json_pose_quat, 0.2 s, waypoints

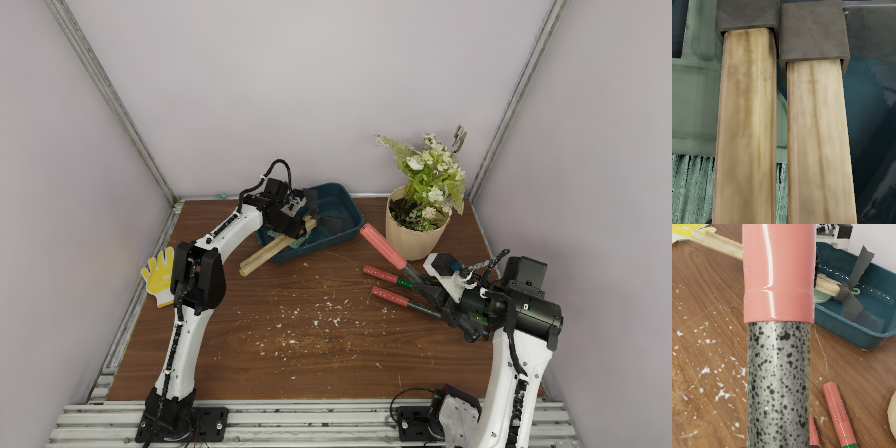R 201 -236 305, 58 71 -40, 80 -58 13, 22. L 538 68 70, 36 -36 -86, -48 -86 15, 50. Camera -127 -70 883, 65 1 -76, 0 -100 -1
{"right": {"position": [0.201, -0.236, 0.305], "rotation": [0.196, -0.729, -0.413, -0.509], "gripper": 0.022}, "left": {"position": [0.538, 0.068, 0.070], "rotation": [0.135, 0.938, -0.226, 0.224], "gripper": 0.050}}

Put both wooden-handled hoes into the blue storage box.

{"right": {"rotation": [0.197, -0.729, -0.413, -0.510], "gripper": 0.000}, "left": {"position": [0.568, 0.076, 0.065], "rotation": [0.084, 0.930, -0.217, 0.283], "gripper": 0.012}}
